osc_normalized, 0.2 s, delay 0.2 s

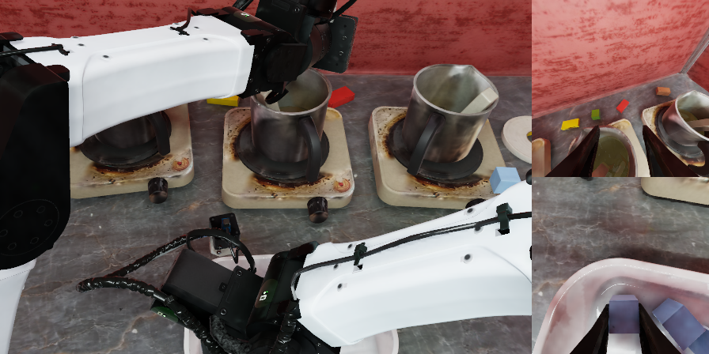R 201 59 30, 53 18 -83, 29 -96 -3, 29. L 503 -56 242, 86 -31 -40, -34 -94 1, 48. Camera -85 29 599, 67 -2 -74, 0 -100 2

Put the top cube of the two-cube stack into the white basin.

[-0.002, -0.001, 0.003, 0.000, 0.000, 0.000, 0.69, 0.000, 0.000, 0.000, 0.000, 0.000, 0.000, -0.07]
